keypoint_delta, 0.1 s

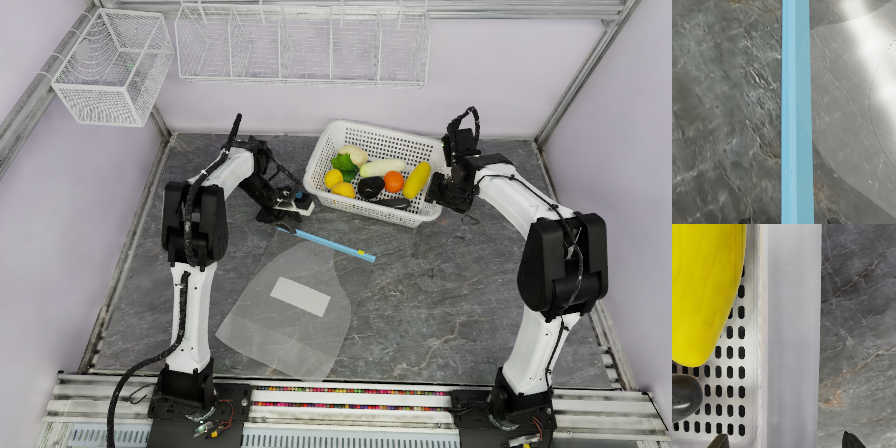R 260 757 541, -2 92 39, 95 14 -28, 52. L -106 814 505, 56 80 -23, -37 -1 -93, 32. Camera 845, 0 85 53, 100 0 0

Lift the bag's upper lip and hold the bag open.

R500503499504501498496499501 L507513500502501505498501497
